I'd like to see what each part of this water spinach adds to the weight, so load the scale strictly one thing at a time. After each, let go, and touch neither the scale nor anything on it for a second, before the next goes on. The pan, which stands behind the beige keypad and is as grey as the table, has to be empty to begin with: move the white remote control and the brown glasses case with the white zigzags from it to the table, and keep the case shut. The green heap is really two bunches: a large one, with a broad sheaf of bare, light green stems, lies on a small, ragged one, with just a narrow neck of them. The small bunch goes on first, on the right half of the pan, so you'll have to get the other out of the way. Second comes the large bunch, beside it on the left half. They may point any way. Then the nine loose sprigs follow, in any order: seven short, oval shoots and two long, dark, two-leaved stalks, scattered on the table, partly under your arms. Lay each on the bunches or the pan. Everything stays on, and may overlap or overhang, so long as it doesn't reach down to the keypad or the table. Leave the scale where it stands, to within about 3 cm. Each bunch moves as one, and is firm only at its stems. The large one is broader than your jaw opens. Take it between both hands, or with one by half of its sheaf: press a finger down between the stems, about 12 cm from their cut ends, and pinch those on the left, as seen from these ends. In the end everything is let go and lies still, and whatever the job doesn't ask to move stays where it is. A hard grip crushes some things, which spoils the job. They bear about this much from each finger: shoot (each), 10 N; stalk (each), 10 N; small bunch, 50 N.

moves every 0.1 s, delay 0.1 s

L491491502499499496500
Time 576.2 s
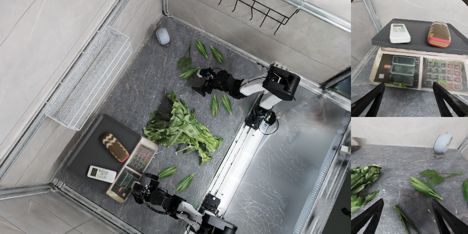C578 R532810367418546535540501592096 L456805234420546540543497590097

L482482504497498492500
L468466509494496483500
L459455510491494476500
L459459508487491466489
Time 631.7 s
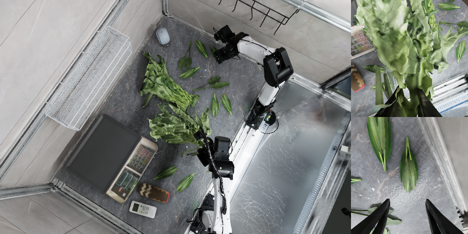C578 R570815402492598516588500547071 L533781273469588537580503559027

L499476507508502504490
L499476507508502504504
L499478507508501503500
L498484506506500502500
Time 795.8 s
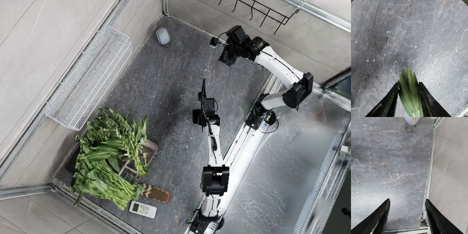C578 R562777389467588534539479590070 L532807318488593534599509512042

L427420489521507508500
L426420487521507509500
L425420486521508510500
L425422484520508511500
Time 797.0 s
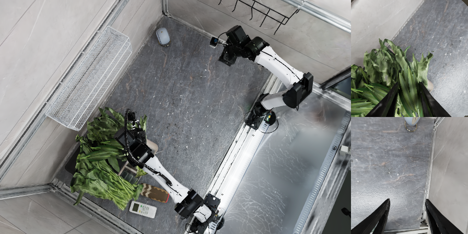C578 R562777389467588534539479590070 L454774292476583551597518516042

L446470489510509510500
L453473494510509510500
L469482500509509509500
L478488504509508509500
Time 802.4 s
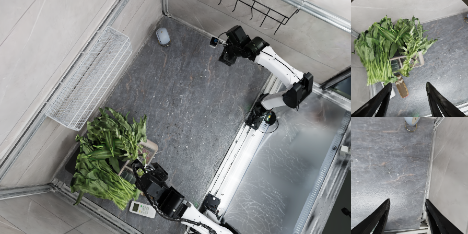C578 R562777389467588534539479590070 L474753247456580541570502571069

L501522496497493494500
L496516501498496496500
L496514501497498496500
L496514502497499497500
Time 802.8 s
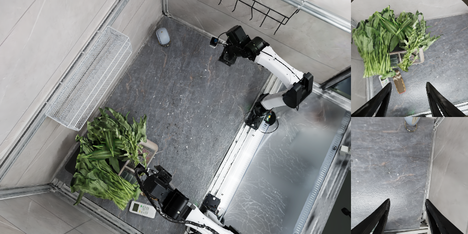C578 R562777389467588534539479590070 L477756244456581539566500575069

L496513502497499497500
L496513502497499497500
L497511502498499497500
L498507502
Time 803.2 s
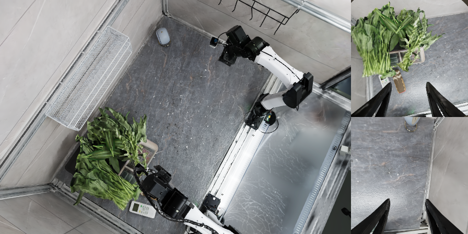C578 R562777389467588534539479590070 L476758244457583537565500576069

L499503501
hold
hold
hold
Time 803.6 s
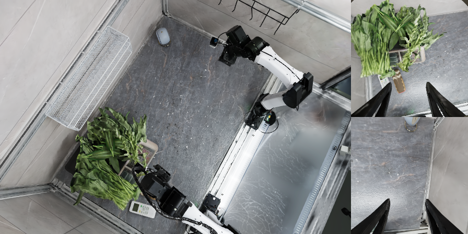C578 R562777389467588534539479590070 L476759245458583536565499576069

hold
hold
hold
hold
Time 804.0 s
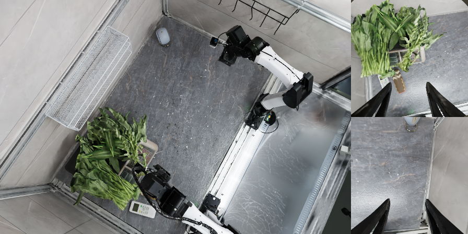C578 R562777389467588534539479590070 L476759245458583536565499576069

hold
hold
hold
hold
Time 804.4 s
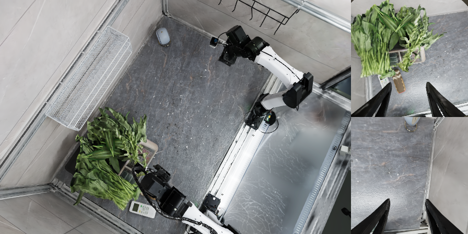C578 R562777389467588534539479590070 L476759245458583536565499576069

hold
hold
hold
hold
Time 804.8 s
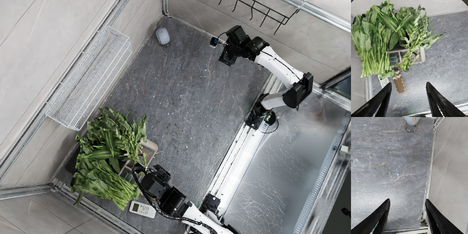C578 R562777389467588534539479590070 L476759245458583536565499576069

done
